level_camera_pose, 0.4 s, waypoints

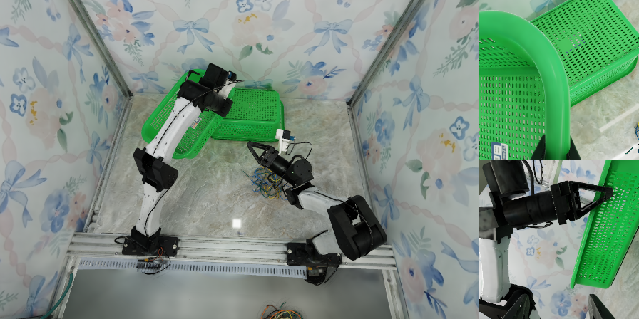R 51 722 428, -81 -20 55, 5 91 41, 50. L -49 737 613, 26 82 51, 84 8 -54, 15. Camera 998, 1 89 46, 100 -2 0
R513681357419480555505591541050 L488684403526582551584508446015

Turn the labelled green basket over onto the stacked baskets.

R508678362420480557506592540052 L506671388541573555578504438000
